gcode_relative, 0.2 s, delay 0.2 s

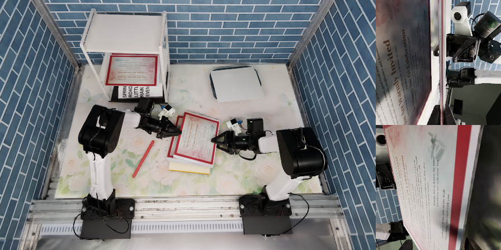R 263 -131 46, 16 90 -41, -10 -40 -91, 51. L 305 33 70, -23 -95 -20, -1 -20 98, 4. Camera -123 17 963, 46 -3 -89, -2 -100 2

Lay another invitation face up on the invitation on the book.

T1 G91 G1 X0.0 Y0.0 Z0.0 A0.0 B0.0 C-0.2 S51.5
T2 G91 G1 X-0.1 Y-0.4 Z0.4 A0.0 B0.0 C0.0 S14.8
